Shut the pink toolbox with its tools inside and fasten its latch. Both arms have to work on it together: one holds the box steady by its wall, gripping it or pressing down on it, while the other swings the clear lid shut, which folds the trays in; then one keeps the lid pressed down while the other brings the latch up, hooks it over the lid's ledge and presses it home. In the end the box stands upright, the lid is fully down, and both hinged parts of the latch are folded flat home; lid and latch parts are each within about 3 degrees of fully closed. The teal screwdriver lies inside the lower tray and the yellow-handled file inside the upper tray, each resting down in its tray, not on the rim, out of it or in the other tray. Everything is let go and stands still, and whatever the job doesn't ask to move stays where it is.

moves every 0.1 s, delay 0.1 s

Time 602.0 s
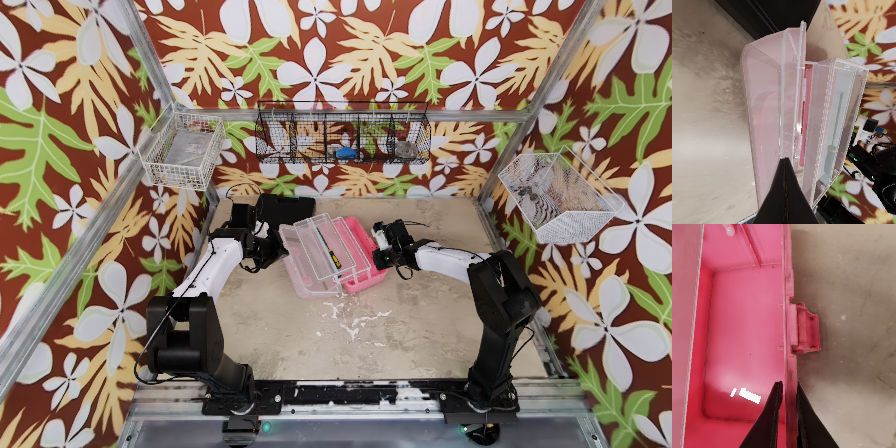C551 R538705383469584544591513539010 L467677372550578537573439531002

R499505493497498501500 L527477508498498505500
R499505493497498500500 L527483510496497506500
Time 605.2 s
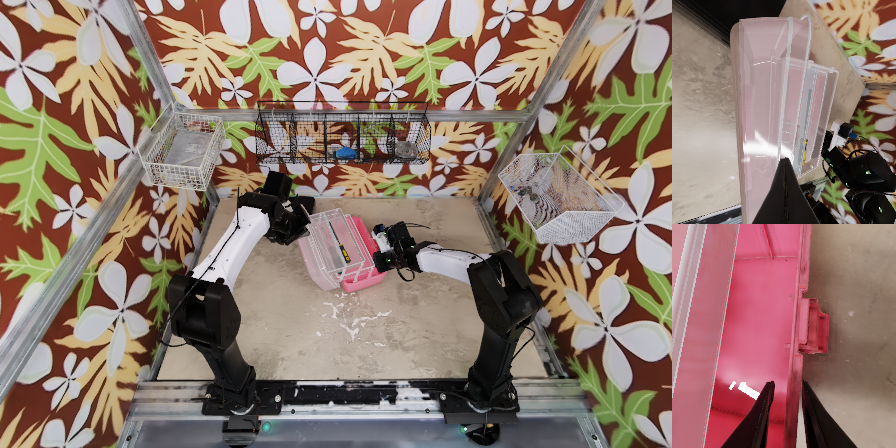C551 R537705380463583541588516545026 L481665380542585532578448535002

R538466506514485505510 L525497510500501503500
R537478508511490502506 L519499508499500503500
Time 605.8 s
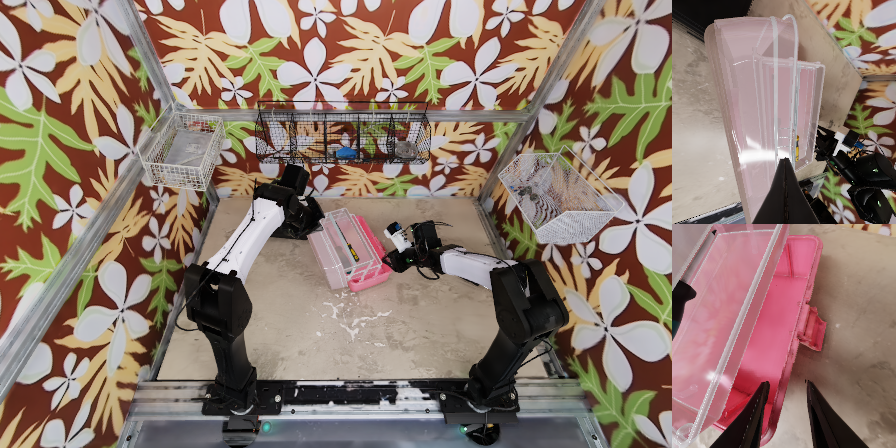C551 R549700382447573543576519563043 L494663383544585529580449531002

R517495507512489499507 L529504518501495503500
R510497506511488500500 L526508517500495503500
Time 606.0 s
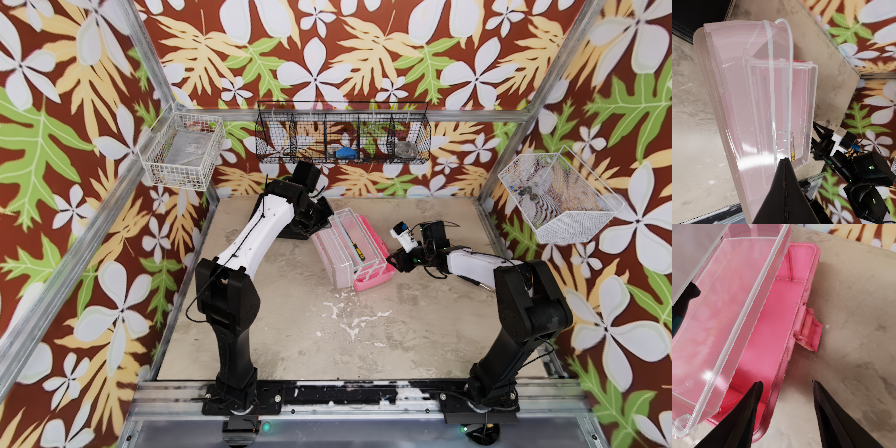C551 R550700382443570543571516568050 L500662386545585529580448530002

R510501508510489500500 L526513517500494504500
R511504509510490500500 L526517516500494504500
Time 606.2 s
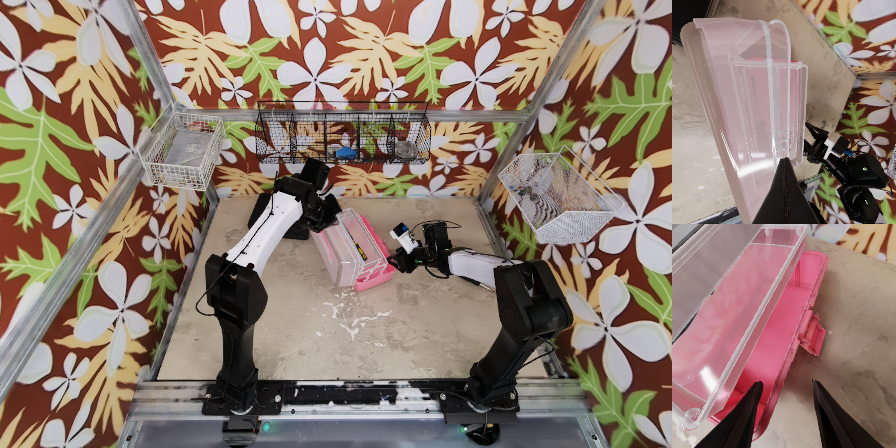C551 R549700382439567542566514574050 L505662388546584530579447530002

R512506510509491500500 L525522516499494505500
R514509509508493499500 L524527516499494505500
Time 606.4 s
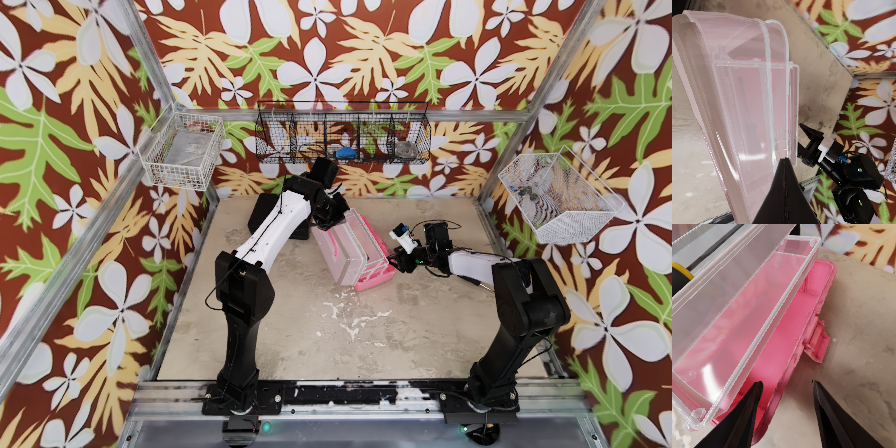C551 R548700383434563540560513579050 L510663390546583530579446529002

R515511509507494498500 L521531515498494506500
R517513510507496496500 L518534514498494507500
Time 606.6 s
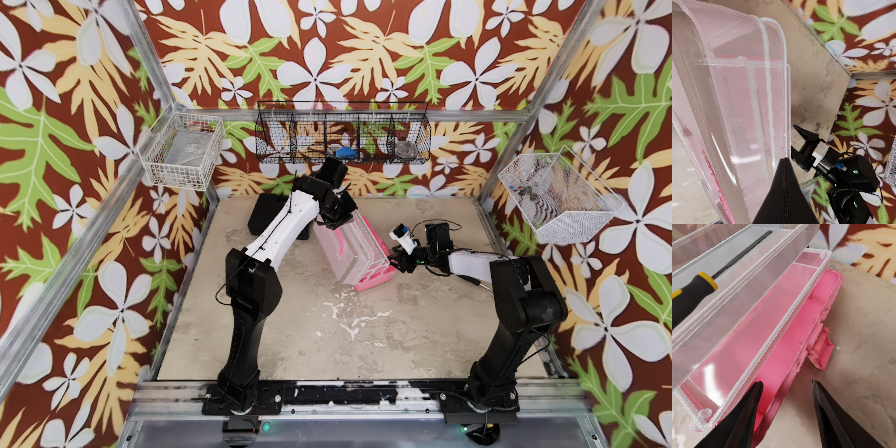C551 R547699384428558538554512583050 L518666393548582531578444528002

R518515510505498495500 L514536513498494507500
R519517510504499494500 L512539512498493507500
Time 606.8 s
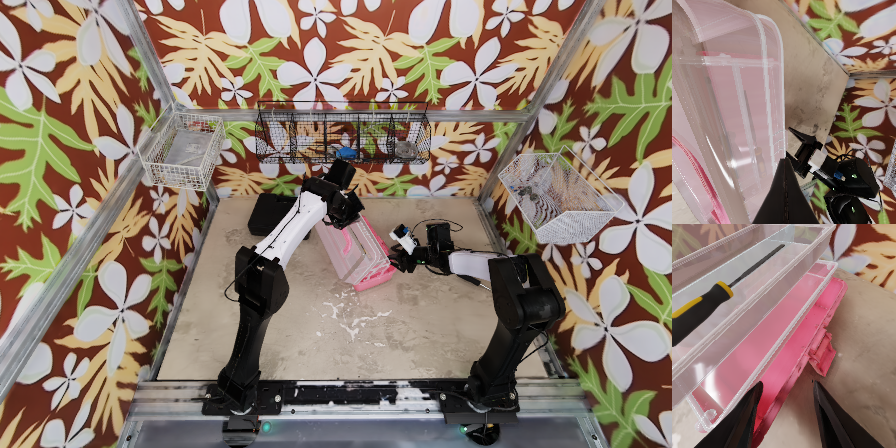C551 R547699384426556538552511585050 L521667394548582531578444528002

R518519509503500493500 L511542511497494508500
R517522508502501492500 L512544512497494508500
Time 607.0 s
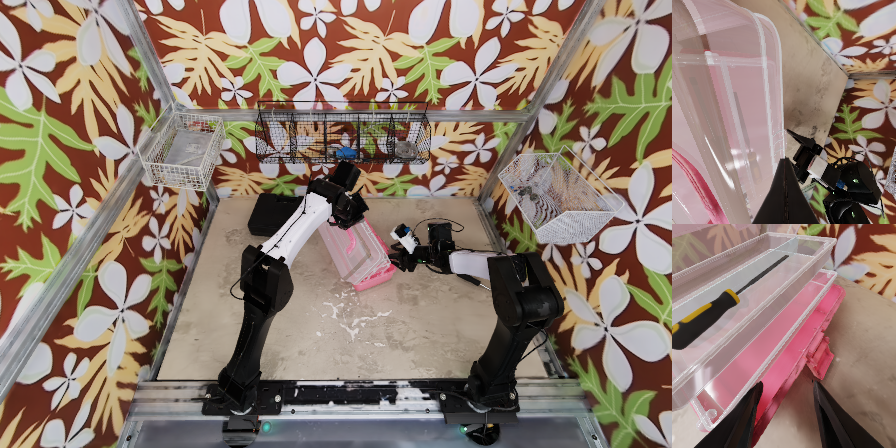C551 R547699385424553538549508587050 L524670396549581532577443528002

R517524507500502491500 L509546511497494509500
R517525507499502491500 L512550511497495508500
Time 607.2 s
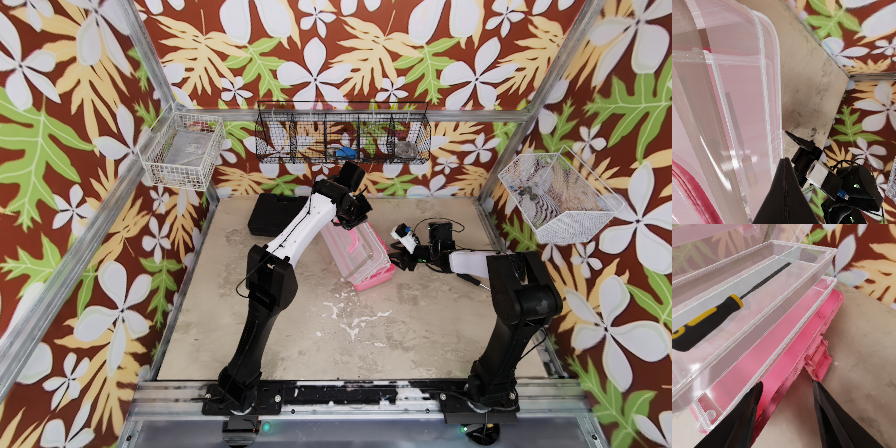C551 R547698386423551538547507588050 L525670396547582531577444531002

R517527507498503491500 L515556513498496508500
R517528506497503490500 L519562514499498508500
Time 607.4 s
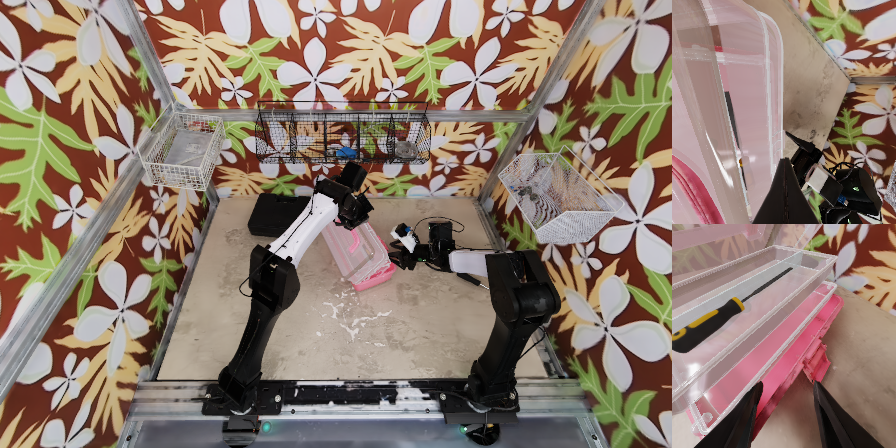C551 R546698387422550537546505589050 L526671397546583532576445533002

R517529505497504490500 L520565513499499508500
R518531503495504490500 L507561507496498510500
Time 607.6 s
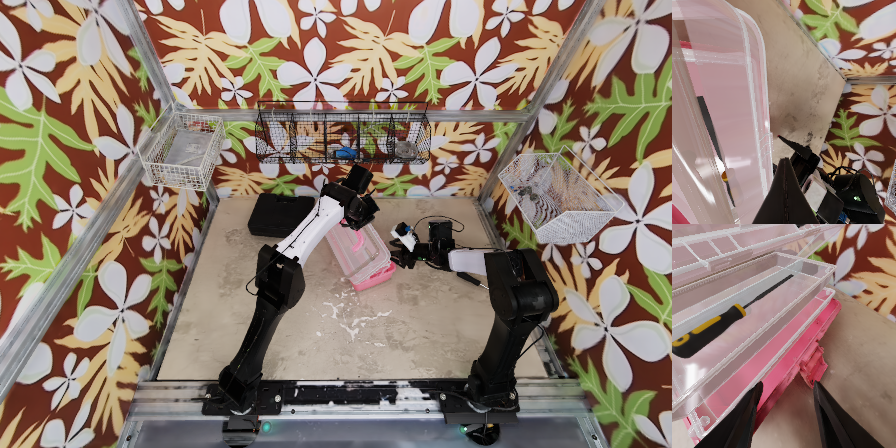C551 R546698389421548538545503589050 L535676401551579534575440527002

R518532501494505490500 L501553504494496512500
R518534500493505490500 L500547505493495513500
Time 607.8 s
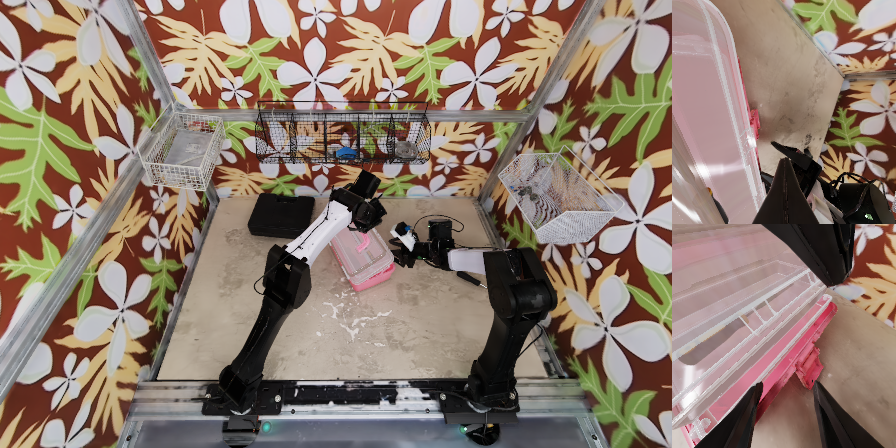C551 R546697389420547538543501590050 L539680402551579534575440526002

R518534499492506489500 L499541504494495512500
R518535497491506490500 L498532502495495510500
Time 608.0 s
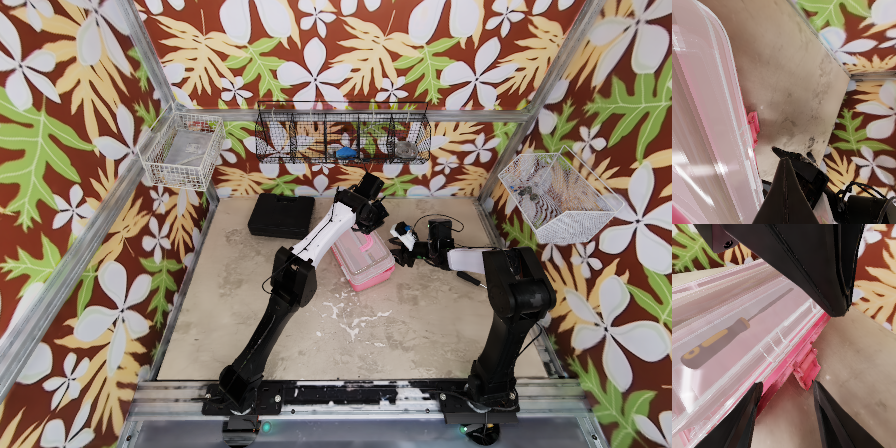C551 R546697390420547538543499590050 L541684404550580533576441527002

R518535496490506489500 L492520498496495507500
R518535496490506489500 L491514498497495505500
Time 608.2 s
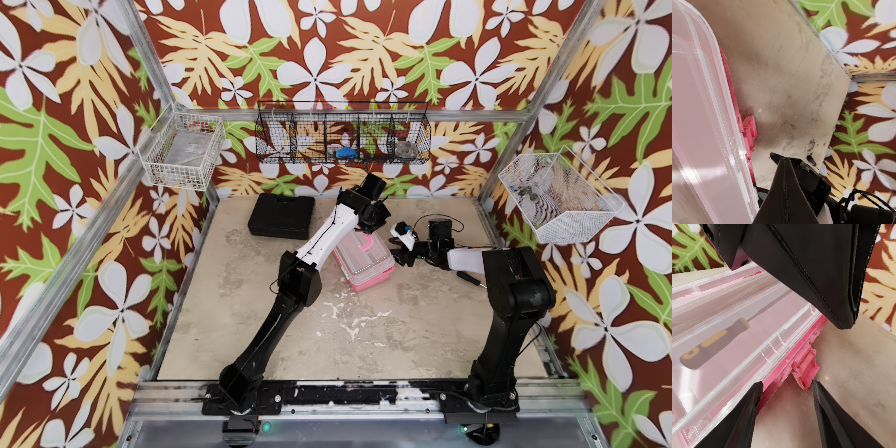C551 R546697390420546538543499590050 L542685404549581533576442528002

R518535496490506489500 L489506498498495503500
R518535496490506489500 L489500497499495501500
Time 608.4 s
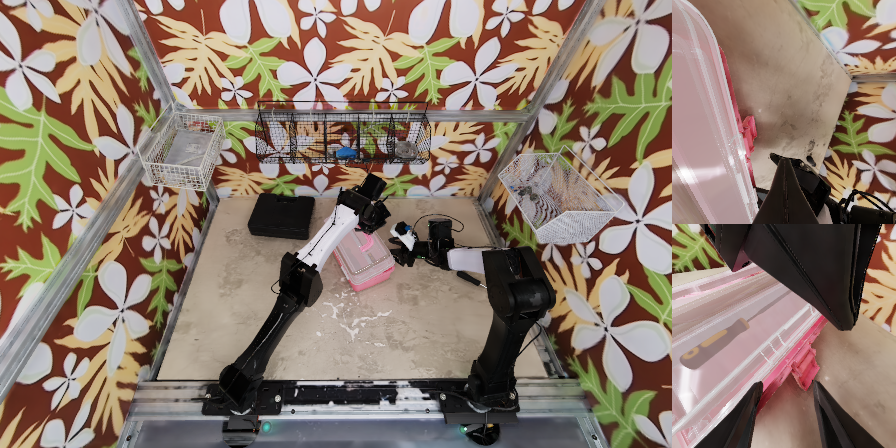C551 R546697390420546538543499590050 L542685404550580533575441529002

R518535495490506490500 L488493496500496501500
R518535495489506490500 L488491496500496501500
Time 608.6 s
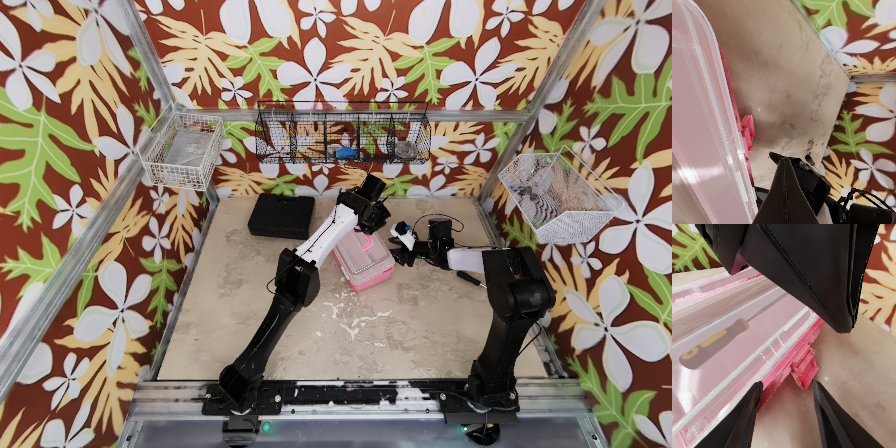C551 R546697390420546538543499590050 L542685403551580533575440529002

R518535495489506490500 L488489498501497500500
R518535495489507489500 L486488498501496500500
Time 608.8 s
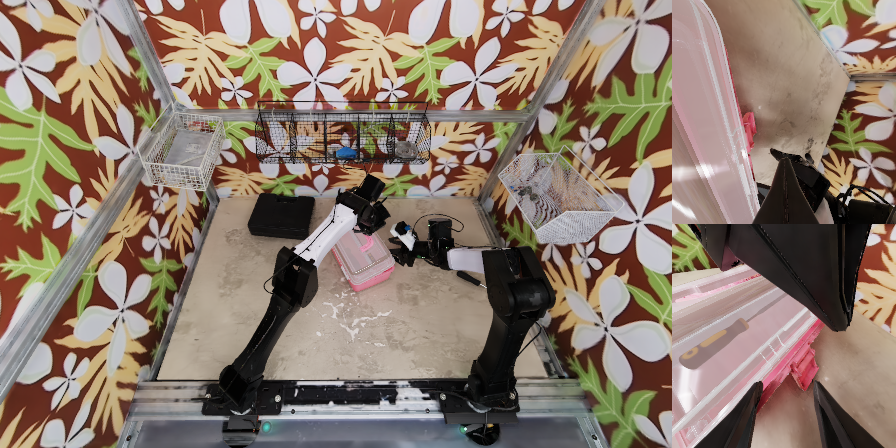C551 R546697390420546538543499590050 L541684403551579533574440529002

R518535495489507489500 L485486499502496500500
R518535495489507489500 L486486501502496500500
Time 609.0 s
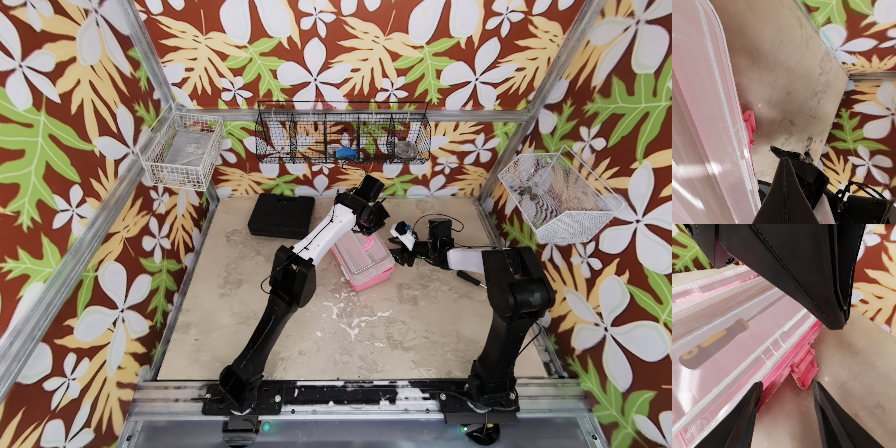C551 R546697390420546538543499590050 L541684401552579532574439529002

R518535495489507489500 L486486502502496501500
R518535495489507489500 L485486502502496501500
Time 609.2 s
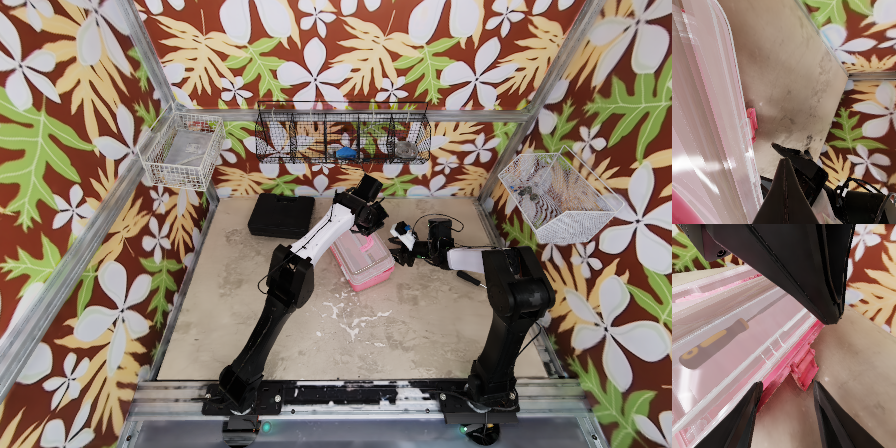C551 R546697390420546538543499590050 L540683401553579532574439530002

R518535495489507489500 L486486502503496502500
R518535495489507489500 L486487502503496502500
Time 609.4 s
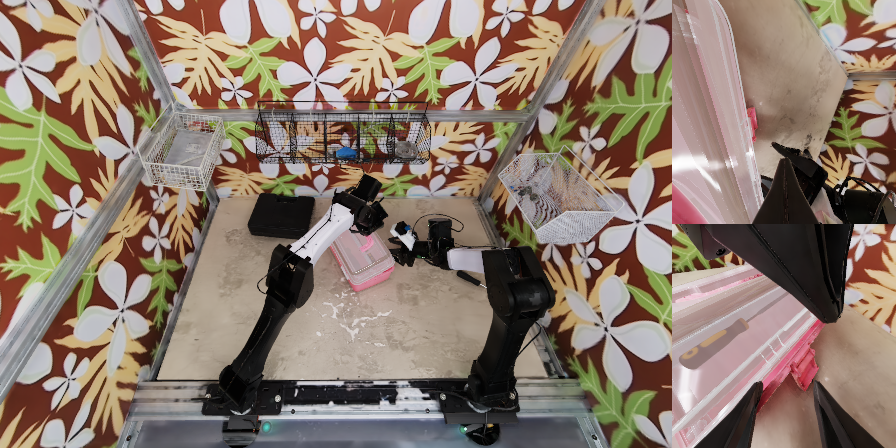C551 R546697390420546538543499590050 L540683401553579531573439530002

R518535495489507489500 L488488503503496502500
R518535495489507489500 L489488503503496502500
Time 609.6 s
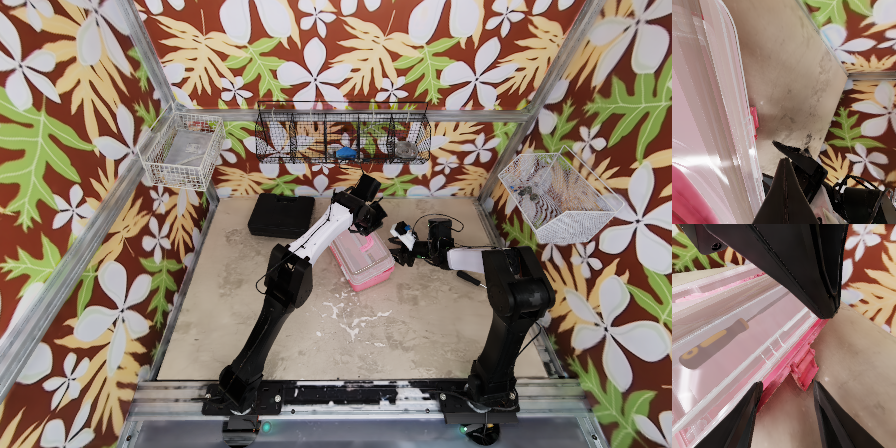C551 R546697390420546538543499590050 L539682401553579531573439530002

R518535495489507489500 L489489504503496502500
R518535495489507489500 L489489503503496502500
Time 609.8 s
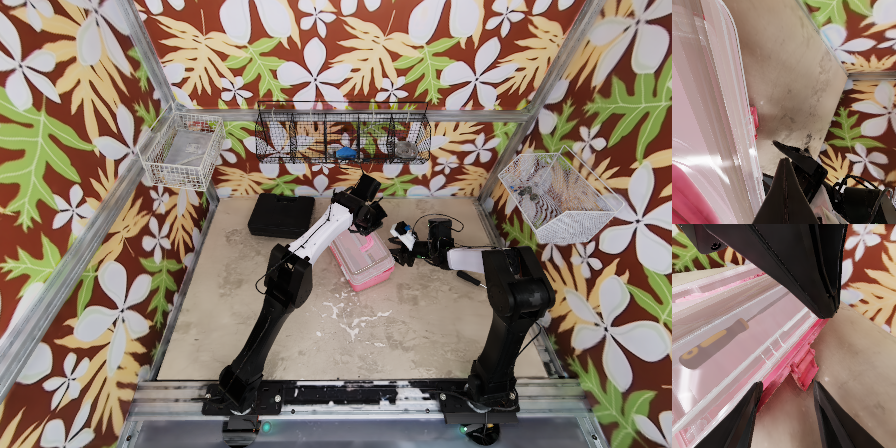C551 R546697390420546538543499590050 L539682401553579531573439530002

R518535495489507489500 L490489504503497502500
R518535495489507489500 L493491504503497501500
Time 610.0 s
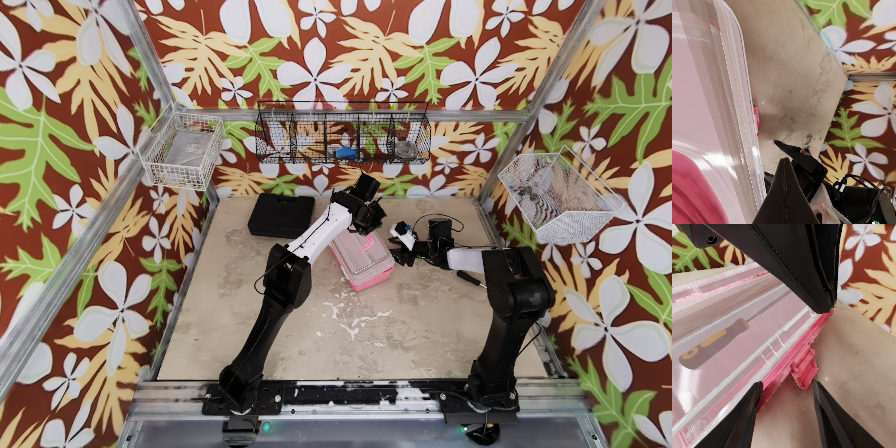C551 R546697390420546538543499590050 L537681401551580532574440531002

R518535495489507489500 L497494504503498500500
R518535495489507489500 L501496502
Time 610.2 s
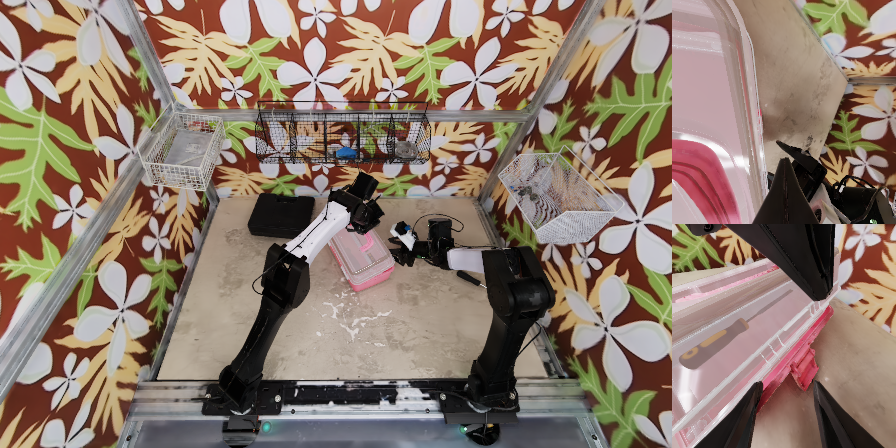C551 R546697390420546538543499590050 L536681401550580534574440532002

R518535495489507489500 L504497501
R518535495489507489500 L504497502
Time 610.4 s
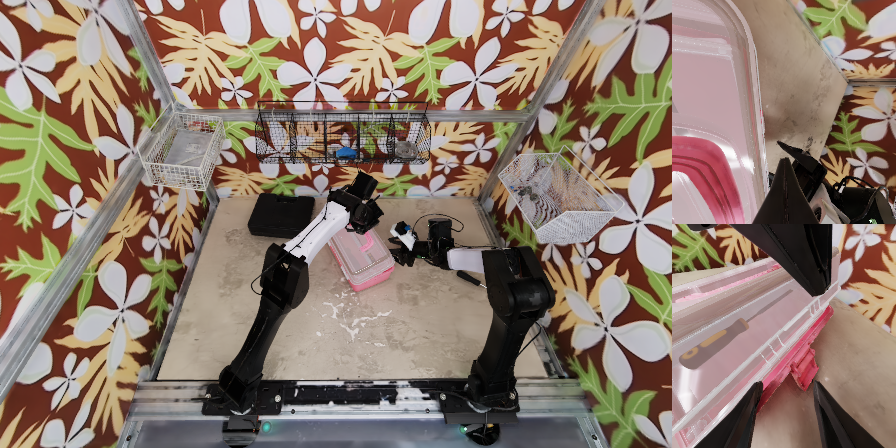C551 R546697390420546538543499590050 L535680401549580535574441532002

R518535495489507489500 L505498501
R518535495489507489500 L505498500
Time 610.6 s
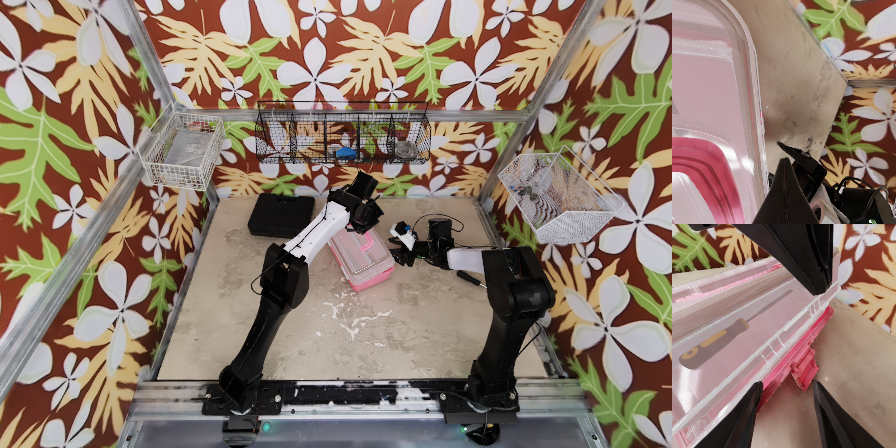C551 R546697390420546538543499590050 L535680402550579535574440531002

R519535495489507489500 L504498500
R518535495489507489500 L502499500
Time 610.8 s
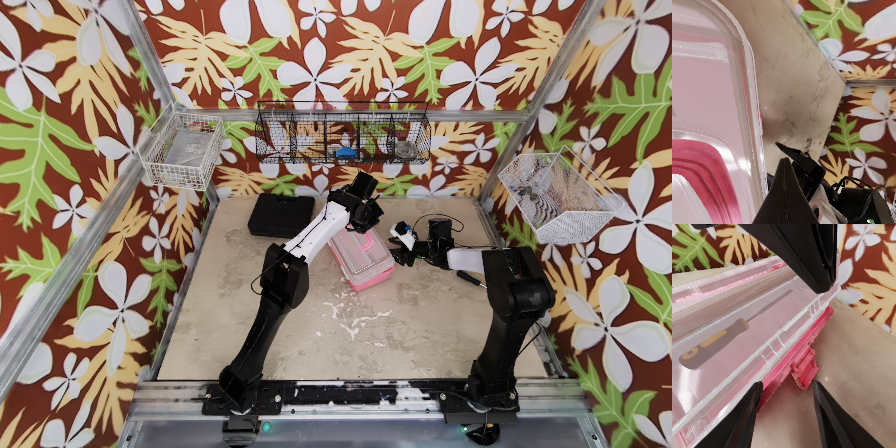C551 R546697390420546538543499590050 L536680402550579536573439531002

R518535495489507489500
R518535495489507489500
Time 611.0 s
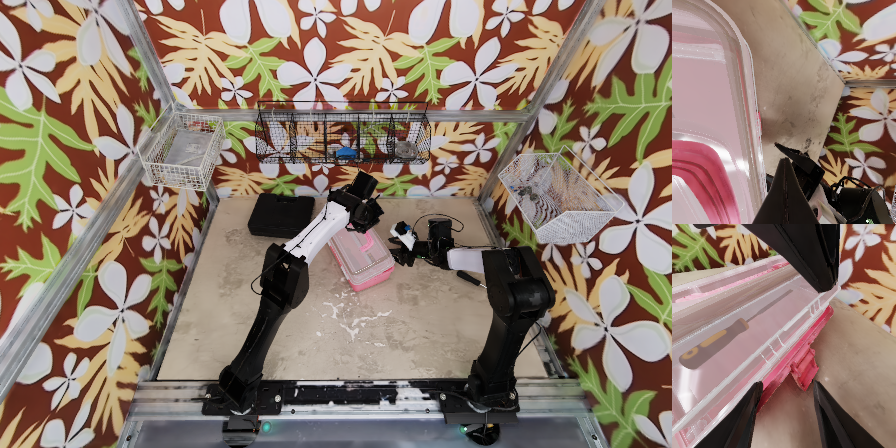C551 R546697390420546538543499590050 L536680402550579536573439531002

R512521497493504493500 L500497498
R505507499497502497500 L498493497499498500500
R501499500500500500500 L497491497
R509499502499500499500 L493488495499497500500
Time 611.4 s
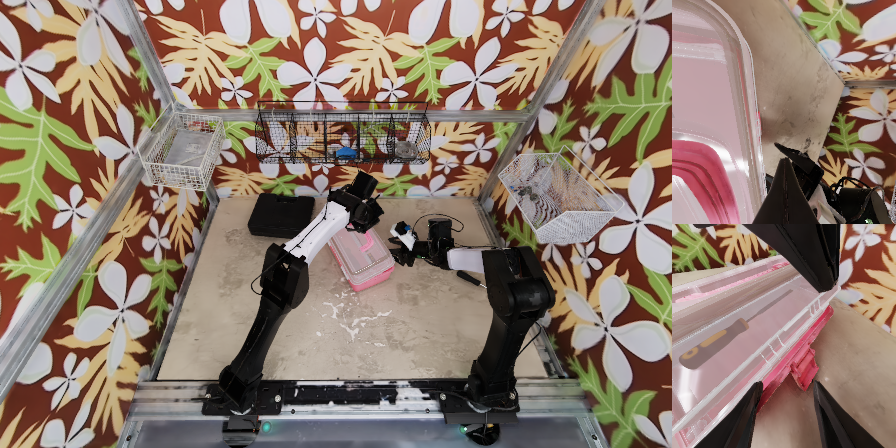C551 R546697390420546538543499590050 L536679402550579536573439532002

R517500505 L489484493500497500500
R523500506497501497500 L480485487
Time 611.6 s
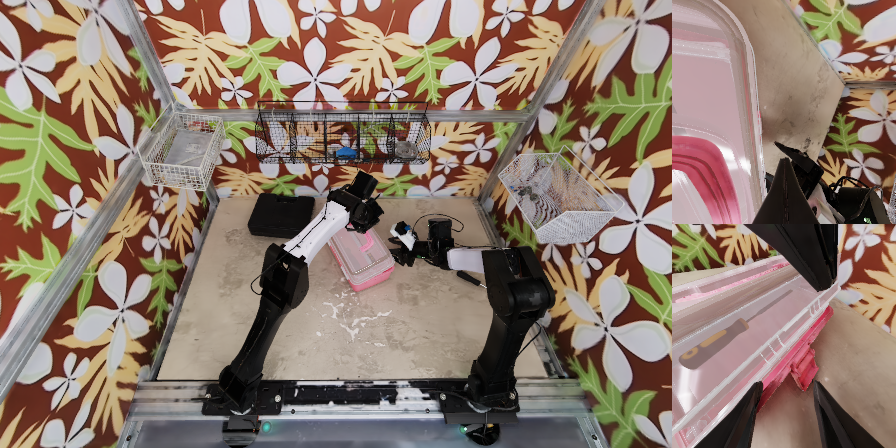C551 R546697391420546538542498591050 L534678400550579536572439533002

R528500506496501496500 L473489483500498502500
R529502506495502495500 L466493481500499503500
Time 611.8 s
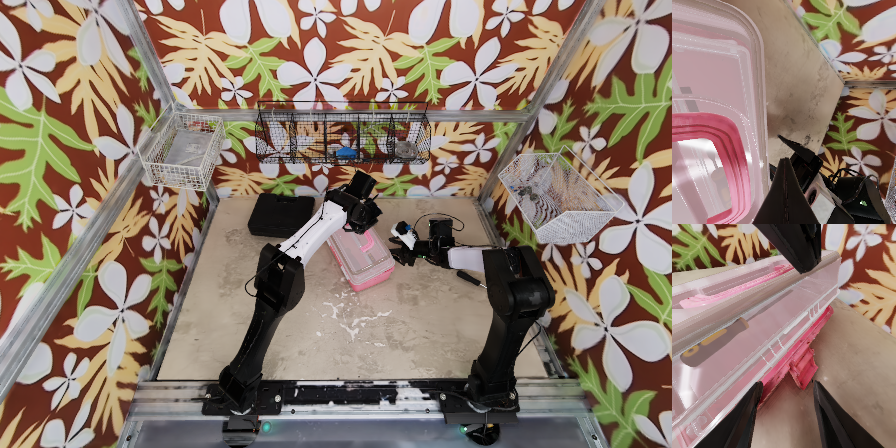C551 R548698391420548537542499591050 L532677396549580535573441534002

R526502504496502495500 L462494484501499503500
R518501502497501497500 L471497492
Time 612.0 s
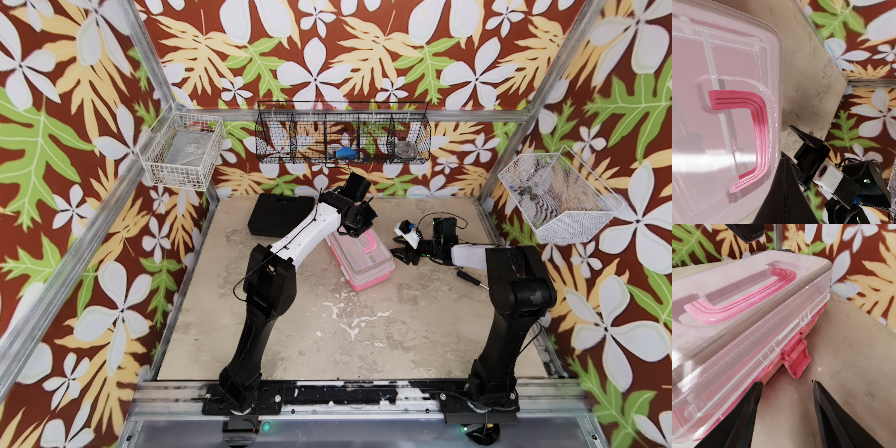C551 R551699392422550537543500590050 L526675393548581534573442536002

R516503502497501497500 L474502493501500503500
R516505504497502496500 L476508492501501503500
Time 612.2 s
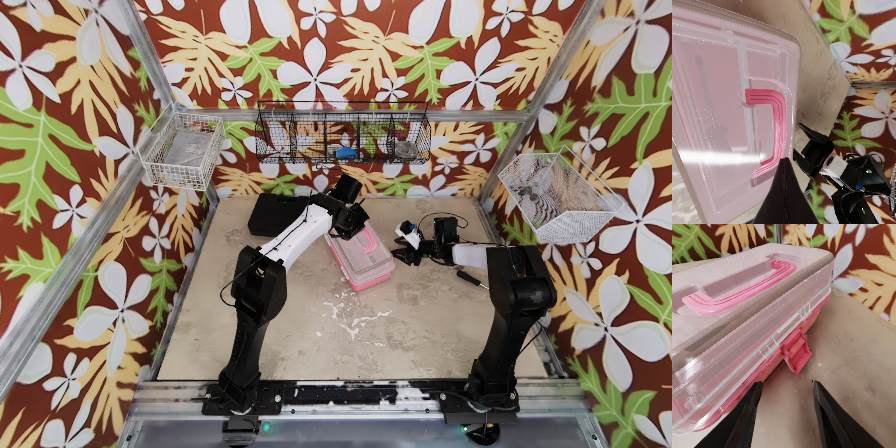C551 R551700391422552535542501591050 L522674392547581536573441536002

R515505506498502496500 L473518487500501504500
R514505506498503496500 L472519489500501504500
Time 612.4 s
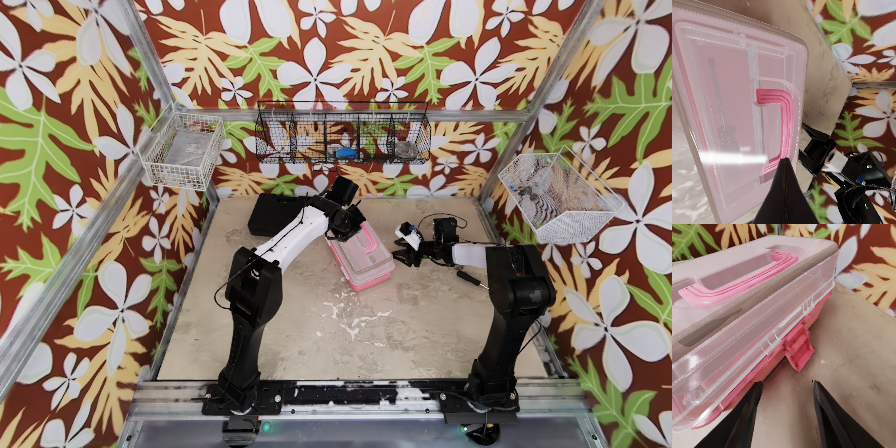C551 R551702390422553534541503591050 L517678388545582534574444537002

R514506507499503496500 L479516495502502502500
R513506507499503496500 L485515499503502501500
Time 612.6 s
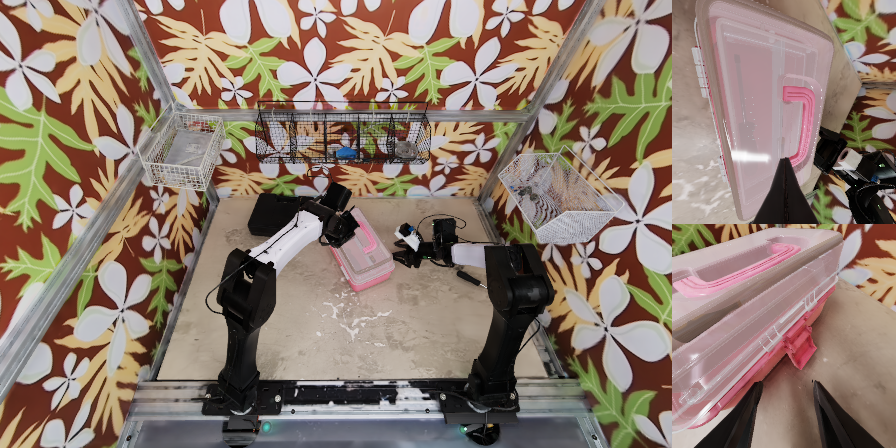C551 R552703390423554533541504591050 L513680387544583533575445538002

R513507507499503496500 L492514501503502501500
R512506508500504496500 L497511502503502500500
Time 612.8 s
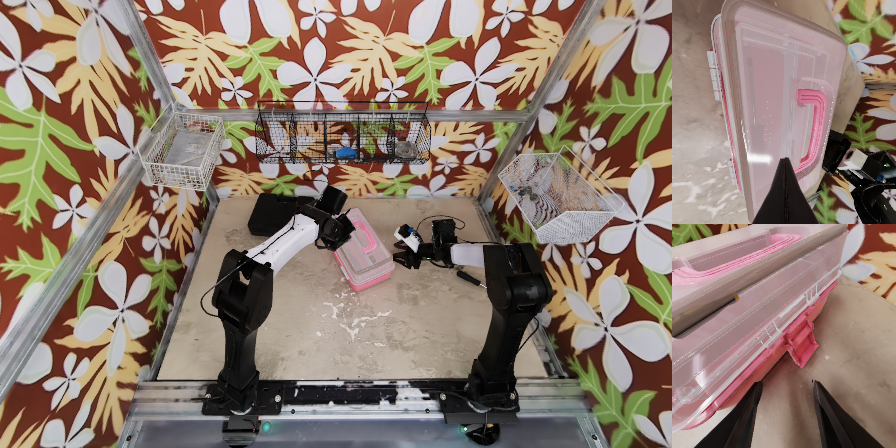C551 R552705390423555532541505591050 L511683386544583534575446538002

R511504508500504496500 L499510502502502501500
R510501508501503496500 L497511500500501502500
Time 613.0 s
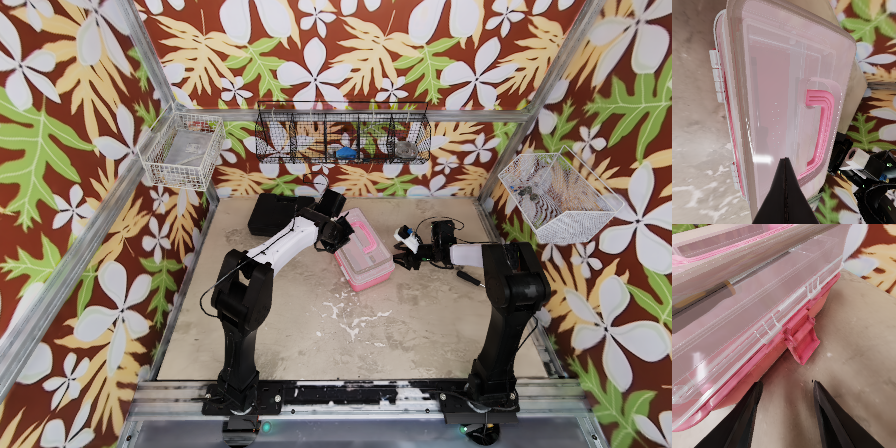C551 R552706390424556532542505591050 L512685386544583534575445537002

R511500508501503497500 L493519494496501505500
R511498508501503497500 L489527489493501507500
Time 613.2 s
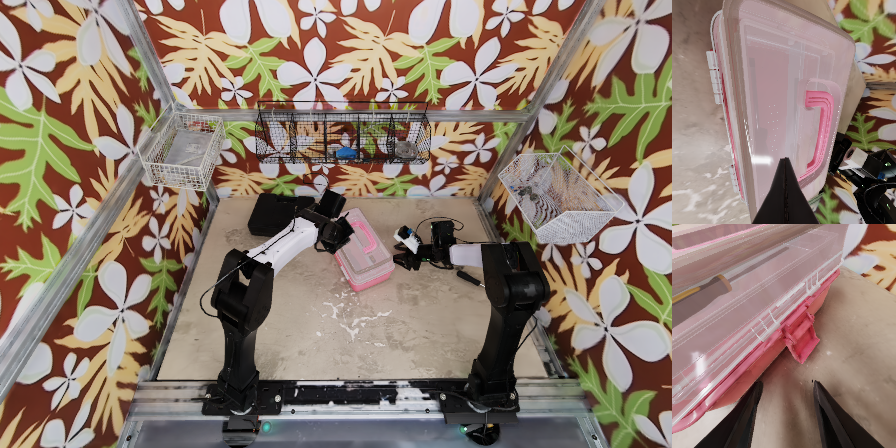C551 R552707390424556532542505591050 L512685386544583535575444536002

R511497508501503498500 L488529488492500507500
R511496508502503498500 L485534484490500509500
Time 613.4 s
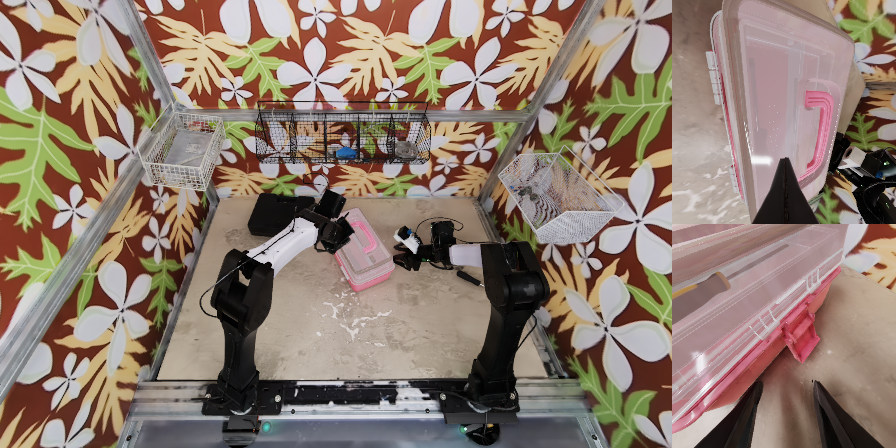C551 R552707390424556532542505590050 L512685386545582535575444536002

R511496508502503498500 L483539481488500510500
R508496507502502498500 L482542480486500512500
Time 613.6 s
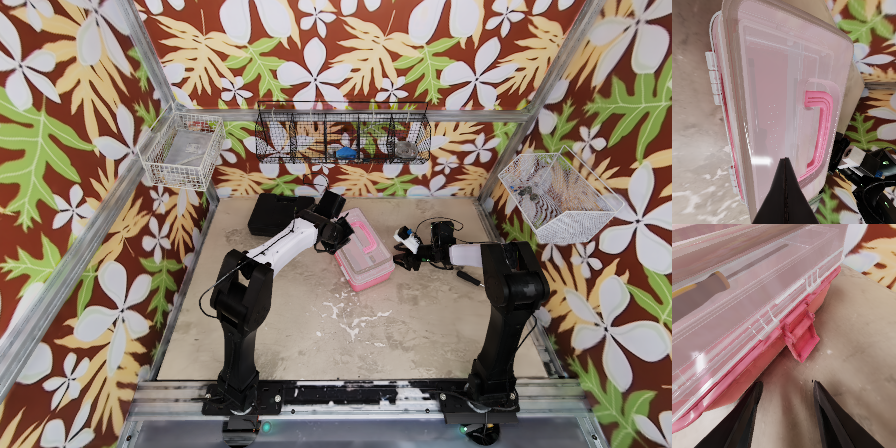C551 R552708390424557533543505590050 L512685386545582536574444536002

R508495506502502498500 L481545478485500512500
R506496505 L480547477484500513500
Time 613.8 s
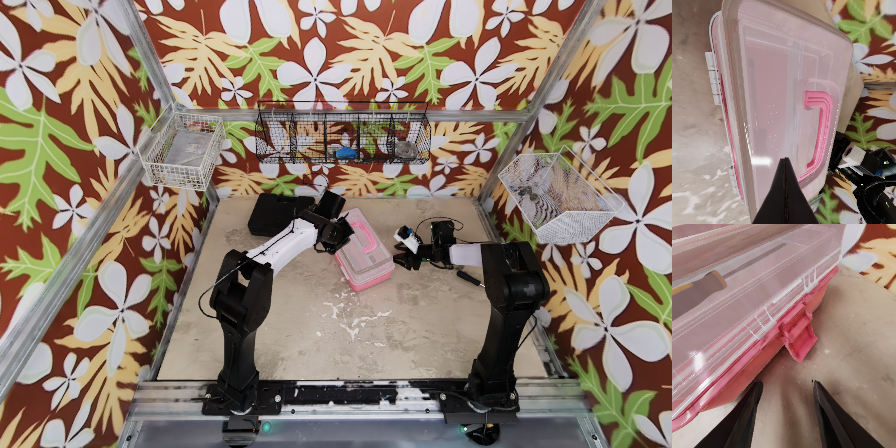C551 R553707391425557534543503590050 L512685386545582536574444536002

R504498501 L478549475483500514500
R501498499 L477551474482500514500
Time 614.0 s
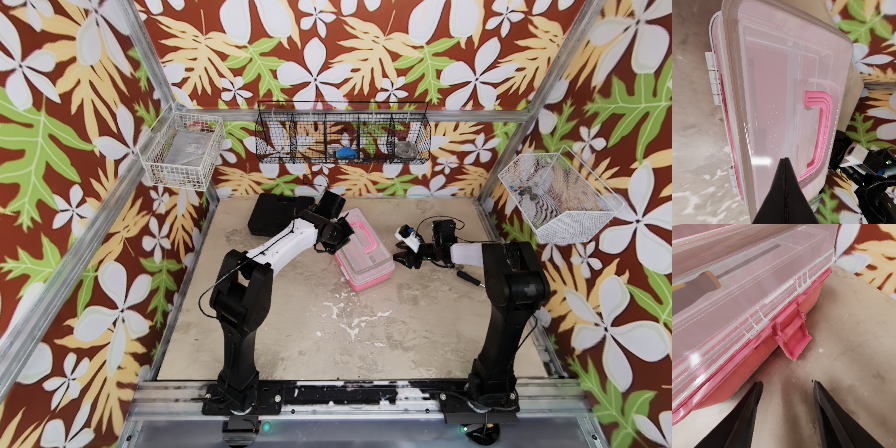C551 R554707392426557535544503590050 L512685386545582536574444536002

R500498499 L476554472481500515500
R500497499 L475556471481500516500
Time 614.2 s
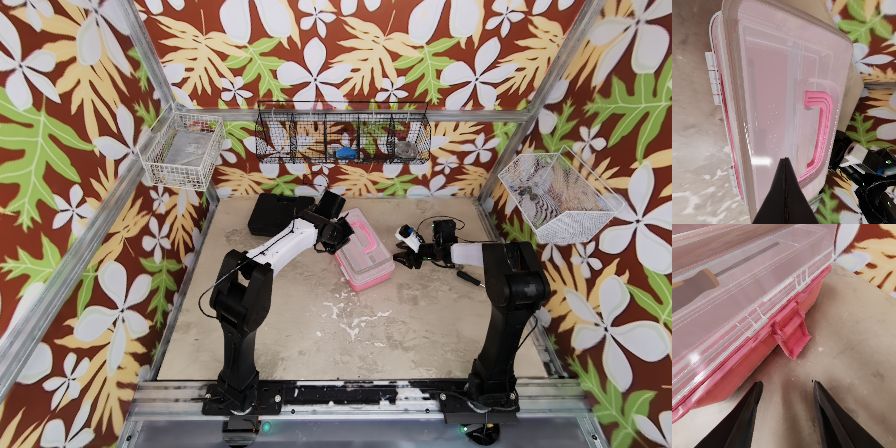C551 R554707392426558535544503590050 L512685386545582536574444536002

R500497500 L475556471481500516500
R500497500 L475556471481500516500
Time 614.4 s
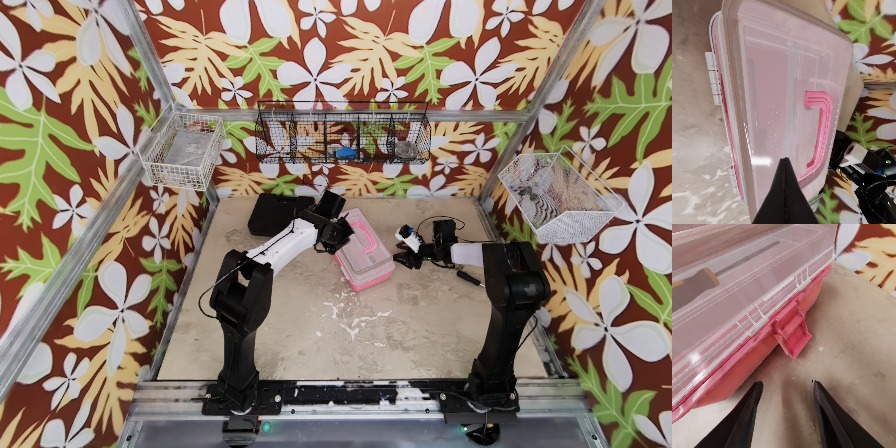C551 R554707391426558534544503590050 L512685386545582536574444536002

R500497500 L475556471481500516500
R500497501 L475555471481500515500
R500497501 L475556471481500515500
R500497501 L475556471481500516500
R500497500 L475555471481500516500
R500497500 L475556471481500516500
R499497500 L475556471481500516500
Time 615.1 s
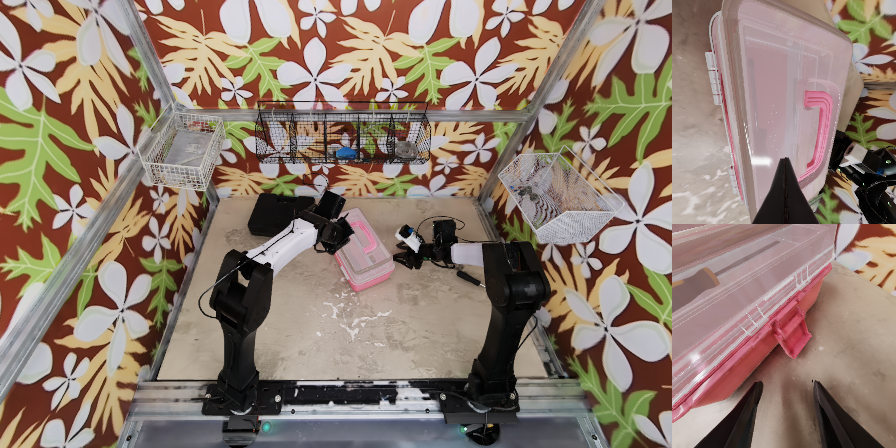C551 R554707392426558535544503590050 L512685386545582536574443536002

L475555471481500516500
L475555471481500516500
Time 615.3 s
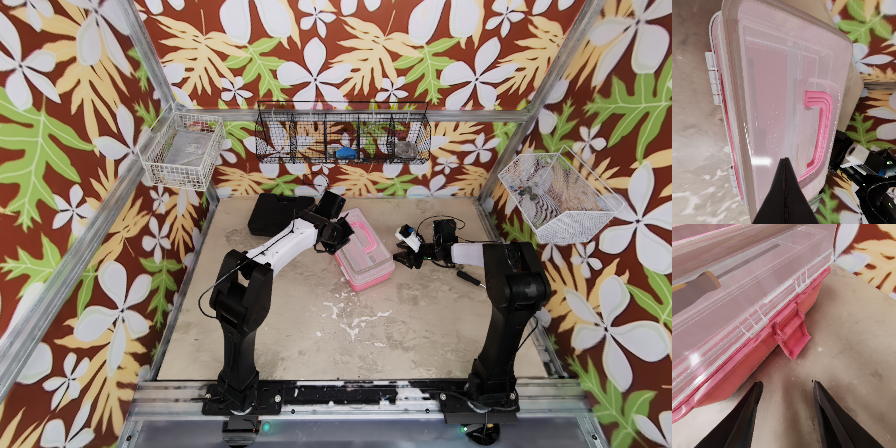C551 R554706392426558535544503590050 L512685386545582536574443536002

L475556471481500516500
L475555471481500516500
R496504502500500502500 L475556471481500516500
R492508505501500504500 L475556471481500516500
R486512509502501506500 L475556471481500516500
